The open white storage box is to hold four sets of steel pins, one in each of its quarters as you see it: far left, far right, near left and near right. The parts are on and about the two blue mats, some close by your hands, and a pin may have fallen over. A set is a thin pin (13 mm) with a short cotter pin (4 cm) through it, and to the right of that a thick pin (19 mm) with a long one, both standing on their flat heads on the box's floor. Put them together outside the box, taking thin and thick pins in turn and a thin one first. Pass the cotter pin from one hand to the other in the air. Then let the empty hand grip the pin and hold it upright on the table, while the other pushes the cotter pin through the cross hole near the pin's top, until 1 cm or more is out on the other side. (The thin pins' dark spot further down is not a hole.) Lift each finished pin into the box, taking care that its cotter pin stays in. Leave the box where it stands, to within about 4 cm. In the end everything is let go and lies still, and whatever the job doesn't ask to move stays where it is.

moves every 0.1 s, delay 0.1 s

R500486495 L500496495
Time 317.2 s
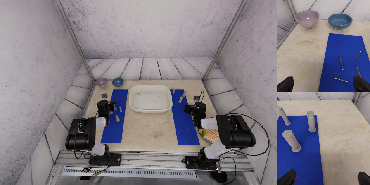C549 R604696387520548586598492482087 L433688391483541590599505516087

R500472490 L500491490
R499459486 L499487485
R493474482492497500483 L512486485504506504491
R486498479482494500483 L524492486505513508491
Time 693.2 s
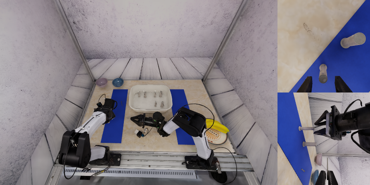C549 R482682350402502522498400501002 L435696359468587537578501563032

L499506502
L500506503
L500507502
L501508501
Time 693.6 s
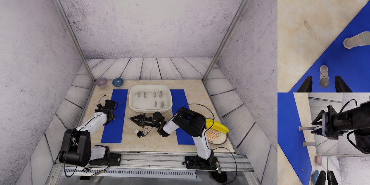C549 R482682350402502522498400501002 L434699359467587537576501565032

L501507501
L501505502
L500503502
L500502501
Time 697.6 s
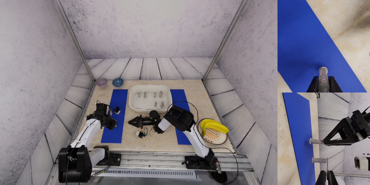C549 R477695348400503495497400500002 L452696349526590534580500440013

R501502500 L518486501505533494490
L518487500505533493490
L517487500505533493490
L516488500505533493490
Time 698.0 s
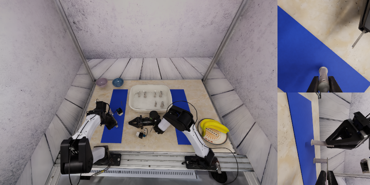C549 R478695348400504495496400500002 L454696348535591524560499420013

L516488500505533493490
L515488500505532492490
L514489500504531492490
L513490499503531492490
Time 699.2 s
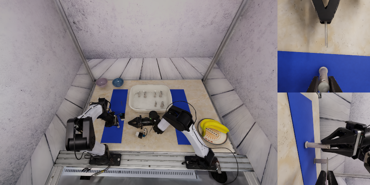C549 R476696348400503495497400500002 L456700348543590502504500400013

R489502501 L509499500500501492490
R490502501 L509499499500501492490
R492502501 L510499498500500492490
R494502501 L510501498500500492490
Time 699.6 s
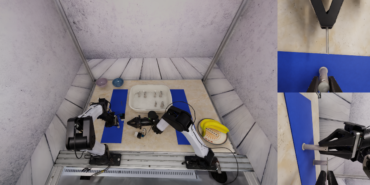C549 R475696348400503495497400500002 L456701348543590502504500400013

R494502501 L510503498500500493490
R494501502 L511503498500501495490
R494501501 L511503497499501496490
R495501501 L510503497499501496490
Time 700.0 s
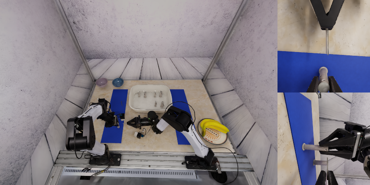C549 R474696348400503495497400500002 L456701348543590502505500400013

R497501500 L510503497499501496490
L510503497499501496490
L510503497499501496490
L510503497499501495490
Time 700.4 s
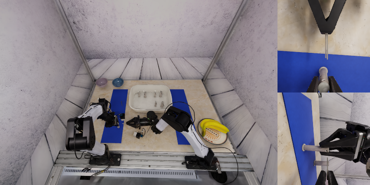C549 R473697348400504496496400501002 L456701348543590502505500400013

L510503497499501495490
L510503497499501495490
L510503497499501495490
L510503497500501495490
L510503497500501495490
L510503497500502495490
L510503497499502495490
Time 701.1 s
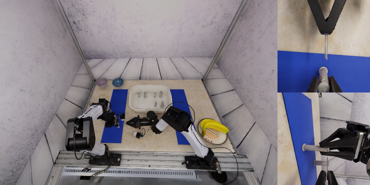C549 R473697348400504496496400501002 L456701348543590502505500400013

L510503497499502495490
R498500500 L510503497499502495490
R495500500 L510503497499502495490
R493500500 L510503497499502495490
R492501501 L510503497499502495490
R492502501 L510503497499502495490
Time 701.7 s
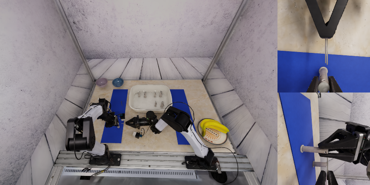C549 R472696348400503495497400500002 L456701348543590502505500400013

R493503502 L510503497499502495490
R493504502 L510503497499502495490
R493504502 L510503497499502495490
R495503502 L510503497499502495490
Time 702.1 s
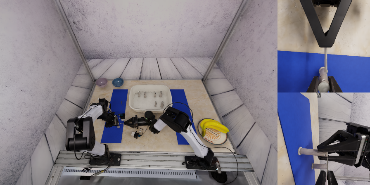C549 R469696348400503495497400500002 L456701348543590502505500400013

R497503502 L510503497499502495490
R499502501 L510503497499502495490
R500502501 L510503497499502495490
R500502501 L510503497499502495490
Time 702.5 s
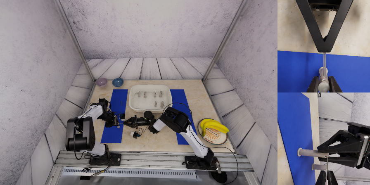C549 R468697349400503495497400500002 L456701348543590502505500400013

R500502501 L510503497499502495490
R500502501 L510503497499502495490
L510503497499502495490
L510503497499502495490
L510503497499502495490
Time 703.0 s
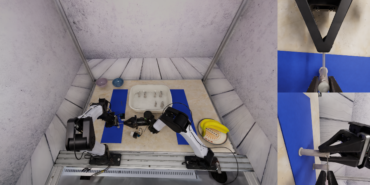C549 R468697349400504496496400500002 L456701348543590502505500400013

L510503497499502495490
L510503497499502495490
L510503497499502495490
L510503498498502497490
L511503498498502498490
L512503498498501501490
L512503498498501502490
L513504498498501504490
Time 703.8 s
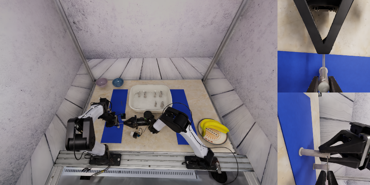C549 R468697349400504496496400500002 L457701348539592502505500400013

L514504498498501506490
L513504498498501503490
L511504498
L510504498498500496490
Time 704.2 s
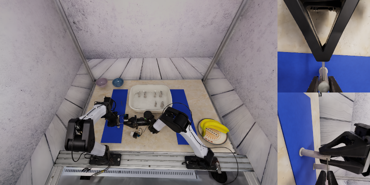C549 R468697349400504496496400500002 L458701348530595501504500400013

L510504498498500495490
L510504498498500495490
L510504498498501495490
L510504498498501495490
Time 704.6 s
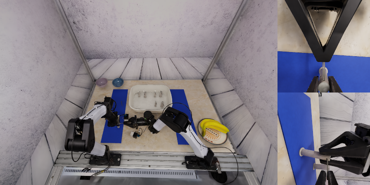C549 R468697349400504496496400501002 L458701348529596501505500400013

L510504498498501495490
L510504498498501495490
L510504498498501495490
L510504498498501495490
L510504498498501495490
L510504498498501495490
R499499500 L510504498498501495490
R496499499 L510504498498501495490
R494499499 L508504498499501492490
R492499499 L507504497499501489490
R490499499 L506503497499501486490
R488499499 L506503497500502483490
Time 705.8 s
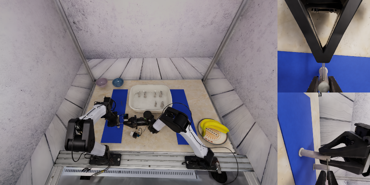C549 R467697349400504495496400500002 L458701348532595502506500400013

R486500498 L506503497500503483490
R485500498 L506503496500504483490
R488500498 L508503496500504486490
R488500498 L509503497501504490490
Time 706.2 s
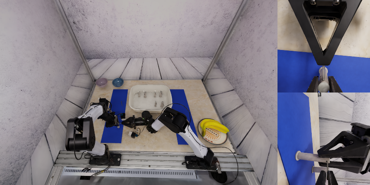C549 R464697349400504495496400500002 L456701348543590502507499400013

R489500498 L509503497501504493490
R489500498 L509503497500504493490
R489500498 L509503497500503494490
R489500498 L509503497500503494490
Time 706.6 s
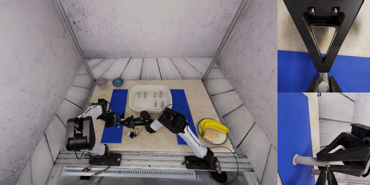C549 R462697349400504495496400500002 L456701348544590503506500400013

R492500498 L509503497500502494490
R494500499 L509503497500502494490
R496500499 L509503497500502494490
R496500499 L509503497500502494490
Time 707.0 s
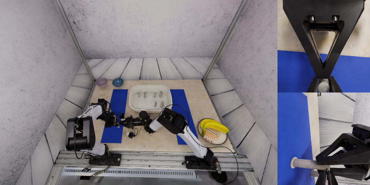C549 R460697349400504495496400501002 L456701348544590503506500400013

R496500499 L509503497500502494490
R496500499 L509503497500502494490
R497500499 L509503497500502494490
L509503497500502494490
L509503497499502494490
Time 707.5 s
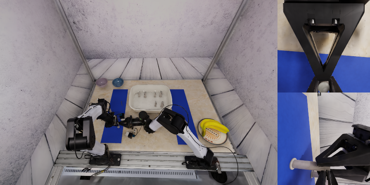C549 R459697349400504496496400501002 L456701348545590503506500400013

L509503497500502494490
L509503497500502494490
L509503497500502494490
L509503497500502494490
R500500499500500500516 L509503497500502494490
R500500499500499500516 L509503497500502494490
R500500499500499500513 L509503497500502494490
R503502501 L509503497499502494490
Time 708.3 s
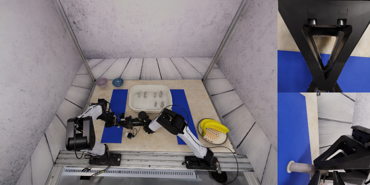C549 R458697348400504496496400500016 L456701348545590503506500400013

R503503501 L509503497499502494490
R503503501 L509503497500502494490
R504503501499500499506 L509503497500502494490
R505503501499500499506 L509503497500502494490
R507503500499500499508 L509503497500502494490
R509503499499499499505 L509503497499502494490
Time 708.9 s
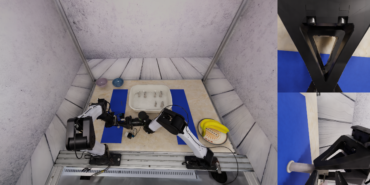C549 R459697348400504496496400500023 L456701348545590503506500400013

R512503499 L509503497500502494490
R514501500 L509503497500502494490
R517498500 L509503497499502494490
R518494499 L509503497499502494490
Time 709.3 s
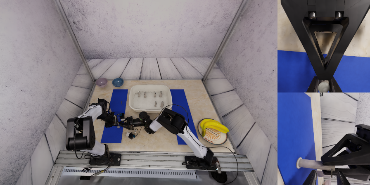C549 R461700348400506496494400502027 L456701348545589503506500400013

R523490499502499503500 L509503497500502494490
R527488499502499503500 L509503497499502494490
R536482498502502502492 L506498498499502494490
R542476497502505502492 L503492499500502494490
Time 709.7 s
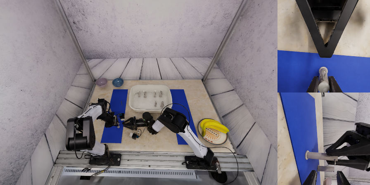C549 R466701348400506496494400502027 L456701348545589503506500400013

R541472495502506503495 L501488501500502494490
R539466496503507505494 L505479507500498490490
R538460498505508506494 L509470513501494485490
R537460499505508506500 L514465515502492482490
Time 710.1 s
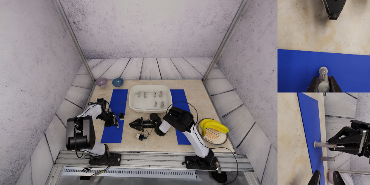C549 R481699346400509501491401506016 L455700349545589503506500400013

R538458500506509506500 L519461517502489480490
R539460500506510506500 L523458518501487479490
R539465499505510505500 L523457519502487479490
R540465499505510505500 L525454522503486479490
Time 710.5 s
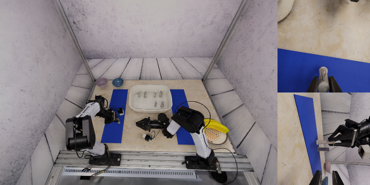C549 R493692344401509509492400505014 L457693355553584509516501401013

R541465499505510505500 L527452524504485479490
R539467499505509505500 L527452526506485480490
R526472500505506505500 L530451530507485481490
R513480500504504504500 L532450534507484482490
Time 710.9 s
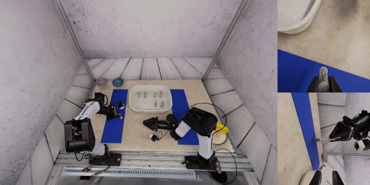C549 R505685344402507518494400504014 L462686360560578519531499405013

R505487500503502503500 L530452534507485484490
R504489499503502503500 L531453537508484486490
R504489499503502503500 L532455539508483487490
R504489499503502503500 L530458538508484489490
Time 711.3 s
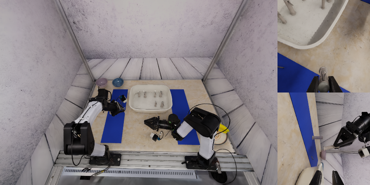C549 R506684344402506519494400504014 L470679368562573529545498411013

R503489500502501503500 L529463541508482492490
R502490500502501503500 L529466545508480493490
R501494500 L527470542507481494490
L527479544507480495490
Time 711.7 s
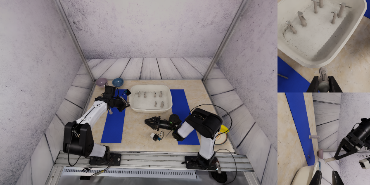C549 R507681344402503521497400501014 L479674376558571540559498419013

L527486545506478496490
L523487540507481496490
L522492540506480497490
L521496540505478498490
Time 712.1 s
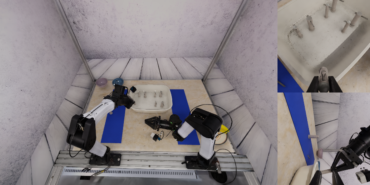C549 R507681344402503521498400501014 L487678384548573549572498431013

L518493535506482498490
L518500531503481499490
L514504529501480500490
L512499527502484499490
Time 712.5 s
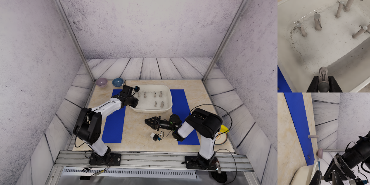C549 R507681344402503521498400501014 L492684390535577554583500445013

L510503521499486500490
L507502517498487500490
L508503517497487500490
L508501512498491499490
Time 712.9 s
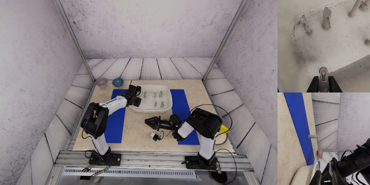C549 R507681344402503521498400501014 L494690394524581554591502458013

L505502508497492499490
L504500507497494499490
L506498509498494499490
L507499508498495499490
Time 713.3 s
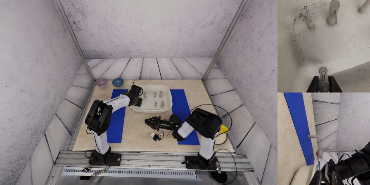C549 R507681344402503521498400501014 L494694395517585550594502465013

L507499507498496499490
L506499506498496499490
L506499507498496499490
L506497507499497498490
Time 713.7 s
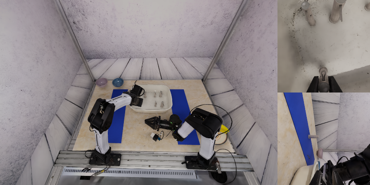C549 R507681344402503521498400501014 L494697395513587547595502470013

L506494507
L506492506
L507490507502500498490
L507490508502500498490
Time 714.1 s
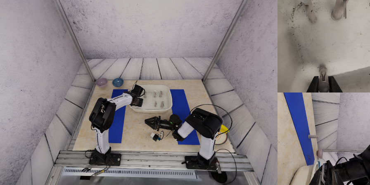C549 R507681344402503521498400501014 L494699395512588545596502472013

L507490508502501497490
L506492506502501497490
L504496503
L504498502
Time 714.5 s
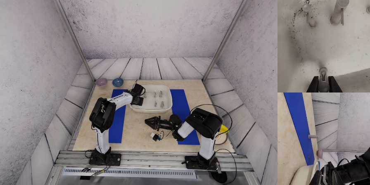C549 R507681344402503521498400501014 L495697396512588546596501472013

L503498502
L503498501
L502499501
L501499501
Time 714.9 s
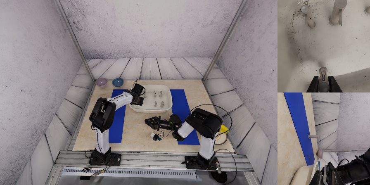C549 R507681344402503521498400501014 L495696396513588546596500472013

hold
hold
hold
hold
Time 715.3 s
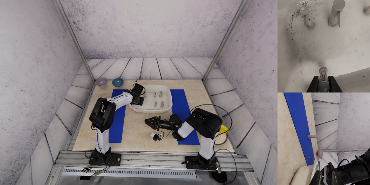C549 R507681344402503521498400501014 L496696397514587547596500471013

hold
L500504500
L500508500
L499511500
L498514498
L498516496
